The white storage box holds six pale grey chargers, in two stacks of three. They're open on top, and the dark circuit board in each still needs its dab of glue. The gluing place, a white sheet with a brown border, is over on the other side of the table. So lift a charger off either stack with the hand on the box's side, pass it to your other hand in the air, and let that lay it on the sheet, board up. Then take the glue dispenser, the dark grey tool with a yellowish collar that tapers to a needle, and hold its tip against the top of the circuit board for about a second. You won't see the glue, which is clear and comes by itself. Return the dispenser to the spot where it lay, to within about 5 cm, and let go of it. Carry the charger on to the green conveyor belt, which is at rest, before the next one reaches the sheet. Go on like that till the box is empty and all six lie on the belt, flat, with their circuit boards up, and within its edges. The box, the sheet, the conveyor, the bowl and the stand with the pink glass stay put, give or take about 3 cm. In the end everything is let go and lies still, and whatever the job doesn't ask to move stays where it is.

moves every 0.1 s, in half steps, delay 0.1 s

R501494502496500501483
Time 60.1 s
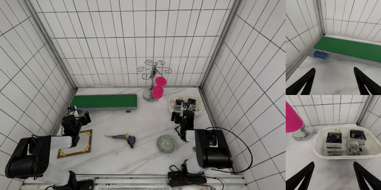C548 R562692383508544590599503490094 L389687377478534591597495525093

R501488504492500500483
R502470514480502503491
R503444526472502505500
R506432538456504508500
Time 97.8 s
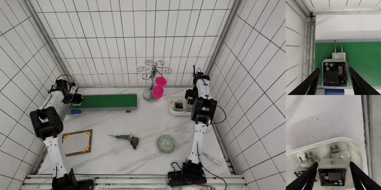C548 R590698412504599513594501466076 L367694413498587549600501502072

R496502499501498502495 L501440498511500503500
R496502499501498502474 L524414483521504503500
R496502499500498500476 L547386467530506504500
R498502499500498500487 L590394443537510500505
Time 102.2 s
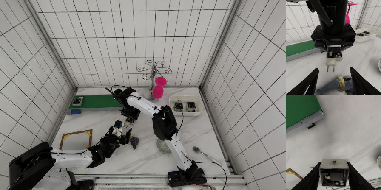C548 R479688371506599514592500460059 L469681348537528589592503461076

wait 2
L505508511
L511512524
L524520543
L534524563
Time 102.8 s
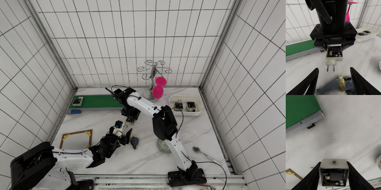C548 R479688371506599514592500460059 L469682349536530588592503461076

L536514565503504497500
L534508557505506497500
L528500542505508495500
L523498533505506497500
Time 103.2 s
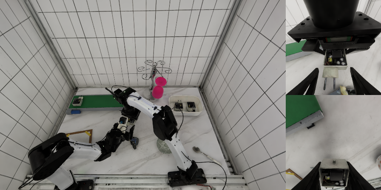C548 R479688370506599514592500460059 L472687358535531588593503462076

L516498523505506497500
L514498515504504499500
L509498512504504499495
L509496512502504499495
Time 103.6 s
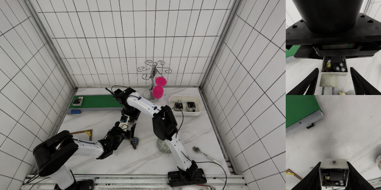C548 R480688370507599514592499460059 L474687360536530588592502461076

L507498512502504499493
L507500512
L505500509502502501474
L505502503502502501476
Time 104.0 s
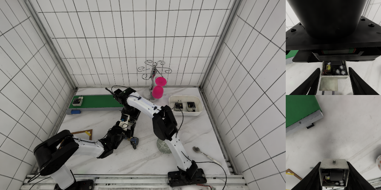C548 R480688370507599514592499460059 L475686361537529588592502461068

L502500501502500499486
L502498501500500500486
R498498499498500501522 L502498501500500500486
R498496499499500502522
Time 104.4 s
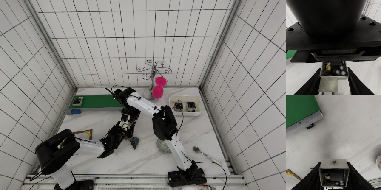C548 R480688371507599514592499460061 L475687361538529588592502460059

R498494499499500502517 L502498499
R498492501 L499498498
R500480506503498505500 L495502489
R503468512506498509500 L491504484
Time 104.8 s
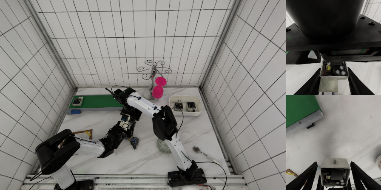C548 R480688370506599514592500460079 L475687361538529588592503460059

R505450519512498513500 L489506474
R507440527517498516500 L483508467
R509448525516492512500 L477502467
R507464519512482507500 L470488473505498495490
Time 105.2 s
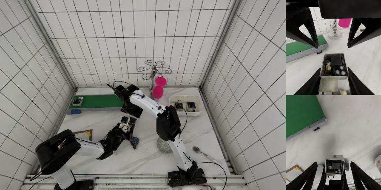C548 R481680373500598519591508460079 L474691358538532587591505459059

R505484509510468499500 L442472491506498492490
R505496503508456492500 L419464505508500490490
R503502497507448488500 L387464518506502490490
R499502498507444486500 L375468521506506492490
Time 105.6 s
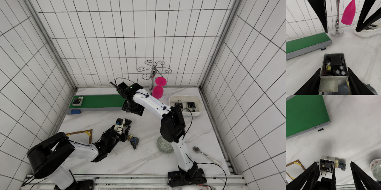C548 R482676373497597523596510473079 L464691358536533587592504460059

R498504494508442485500 L376474508505512495490
R498504494510440485500 L383480496503518497490
R494510485514436490492 L390488478501522498490
R484512479517434495492 L395500464500524500490
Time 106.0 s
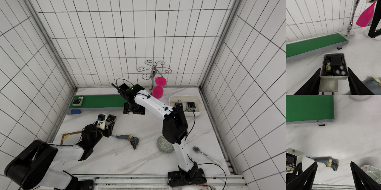C548 R483677371496597523600504499078 L438687363533531589594502465059

R474518472521432503495 L405512449498526501490
R462520473523432510500 L413520438496528499490
R453522473525432516500 L423524428496530499490
R448522475524432519500 L428524418498530499490
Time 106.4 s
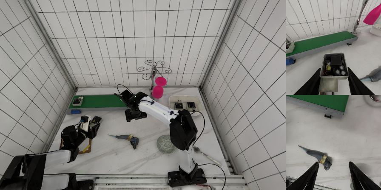C548 R484681364490596526595502530072 L415688359533532589593502464059

R444520476524432520500 L438528409498530499490
R441518474525432522500 L444532405497532497490
R441518472525432522500 L452540407497530497490
R442516470523430523500 L458544414498530494490
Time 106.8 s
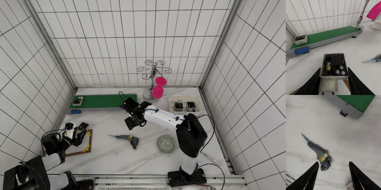C548 R481686358476593528582504557072 L396692348534534588593503463059

R439516467523430525500 L479550437500528494490
R441516464523430525500 L498556453504522493490
R443526464523434523500 L521552470506518492490
R443534466521436523500 L524542481509512494490
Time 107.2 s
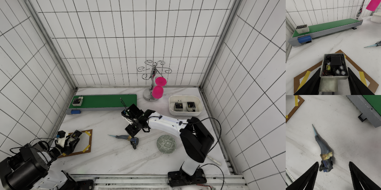C548 R477691351461589525560504580072 L386702340539538584591501458059

R451532478518452520500 L520526490511508495490
R457526487513466517500 L517518493511506495490
R460508498510478516500 L515508494509504495490
R465504501507484512500 L517502493509504494490
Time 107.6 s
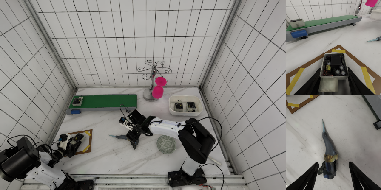C548 R474696347452585521543502590072 L387708340541537584590502456059

R473504499505488509500 L518502491504502493527
R478510496502492506500 L520500488504502491527
R482512494499492504500 L522498488501502489520
R484514494499494504500 L523500486498504486500
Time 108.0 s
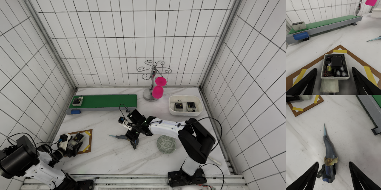C548 R472695348448583522540501591072 L386708341540535585589507456085

R486514493499494502500 L525502485498504484500
R492512494 L525502485498504484500
R495506497 L523504486496502486500
L518504489497502488500
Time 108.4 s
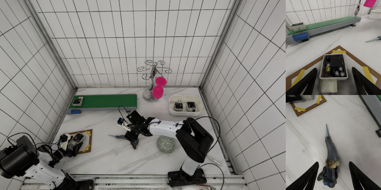C548 R470697347447582520538502593072 L387708340541533585589505455085

L511502493496500493500
L503500497
hold
hold
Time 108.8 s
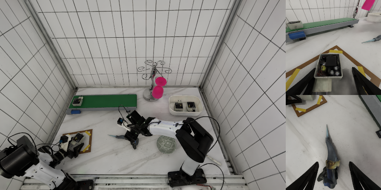C548 R470697347446582520538502593072 L389709339543533584589500454085

hold
hold
R499514498 L494494500499500502507
R499526496499504498500 L489490499497500503507
R499546496 L478478496494500508500
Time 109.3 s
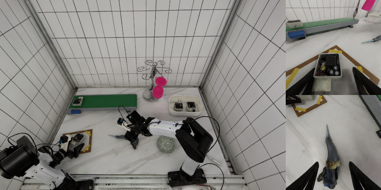C548 R470698347446582520537502593072 L389708338543533584589498455089

R499556496 L467470492490502511500
R499550504 L463470479485502514500
R496540509503506503500 L469480463478502512500
R493522514505506505500 L486498454475502509500
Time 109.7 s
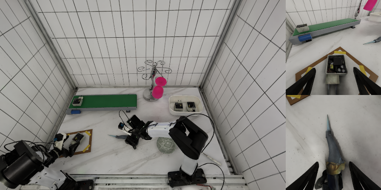C548 R471707344448584518537503593072 L383702338540536584590503456091

R492514515506506507500 L498506453475504507500
R495506512505506505500 L505512465481506505500
R497502511505506503500 L505510480487506506500
R498498509502506501493 L502508491491506506500
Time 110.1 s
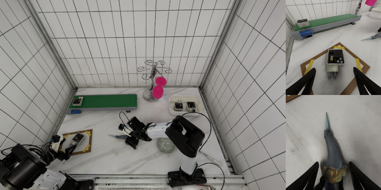C548 R470710345447583519537503593072 L381701333539543581590500456091

R498498509502506501493 L497504495494504508500
R500500508502506499492 L491504498496502507500
R502500508502506499495 L490502501496502507500
R502500506502504499466 L490502501498502507500
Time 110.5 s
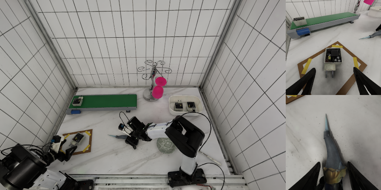C548 R470710345446582520537502593063 L382701331541546579589499454091

R501500504502502499468 L494502502
R501500502500502500481
R501500502500500500481
R500484500500500500481
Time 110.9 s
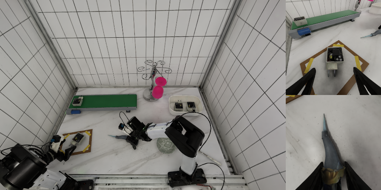C548 R470710346447582521539502592050 L381701331540547578589502454091

R500470500
R492426500
R485382498
R440356493499500496490
R398344490499500496490
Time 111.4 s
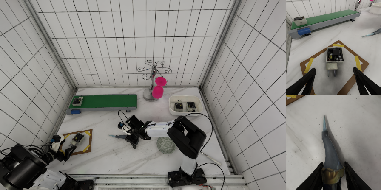C548 R469705345450584519539502592050 L381702331540548578589502454091

R365370482496500493490
R362416473491502484490
R383472471487506475490
R400494473486506473490
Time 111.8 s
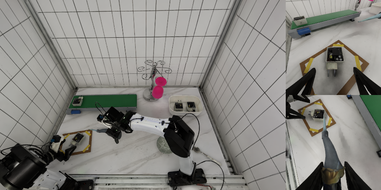C548 R443684344448584519536501593050 L381702331540548578589501454091

R424498481490508478490
R439492487493508483490
R462486491495506489490
R478482496498504492490
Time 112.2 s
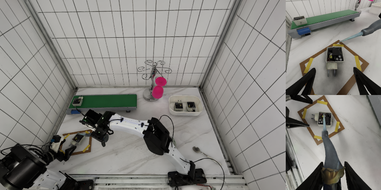C548 R426687340458590515537502593050 L381702331540548578589501454091

R497482497498504494490
R504478501
R504476501
R501474502
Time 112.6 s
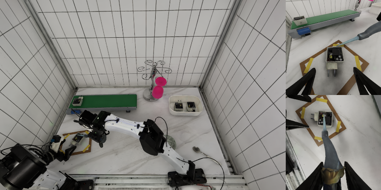C548 R425688339462592514539502592050 L381702331540548578589501454091

R497472503
R495472503
R495476503
R497484503
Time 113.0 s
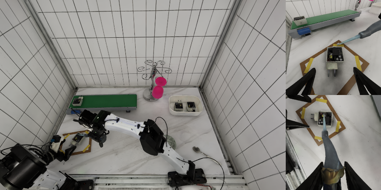C548 R425686340462591514539502592050 L381702331540548578589501454091

R500492500
R500492500
R500492500
R498492501
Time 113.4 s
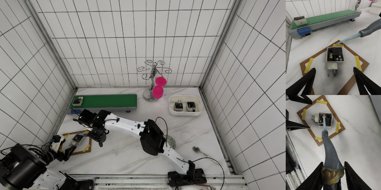C548 R425686340462591515539502592050 L381702331540548578589501454091

R498494501
R498494501
R500496500
R500496500
hold
R500496500
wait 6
R500508500499500498490
R498520501499500496490
R498532501498500494490
R498544501497500490490
R496550501495500491490
R496556501495500489490
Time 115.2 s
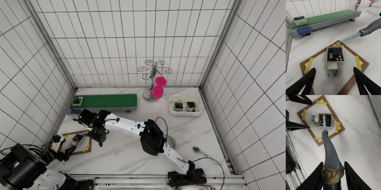C548 R425686340462591515539501592050 L381702331540548578589501454091

R496556501495500489490
R496548501495500491490
R500542500495500491490
R502538499498500492490
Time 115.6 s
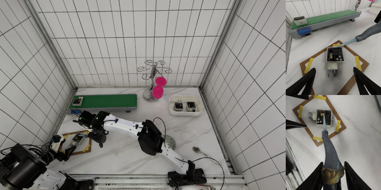C548 R424690340464592514539501592050 L381702331540547578589501454091

R502538499498500492490
R504540499498500492490
R502540499496500493490
R501540498496500493490
R503538497496500493490
R503538497496500493490
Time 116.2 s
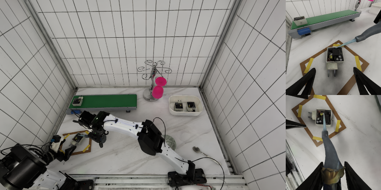C548 R424690340464592514539501592050 L381702331540547578589501454091

R503538497496500493490
R501536498496500493490
R501532498497500495490
R501520498
R502504499
